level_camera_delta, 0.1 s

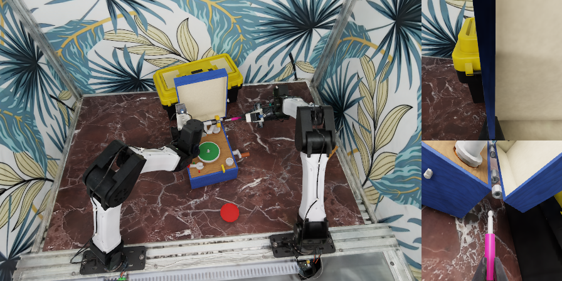R 114 812 645, -94 33 9, -15 -64 75, 10. L -120 748 589, -24 26 94, 97 -1 26, 4. Camera 882, -1 84 55, 100 1 0

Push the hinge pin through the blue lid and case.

R500500500500500500490 L495502499499500501496
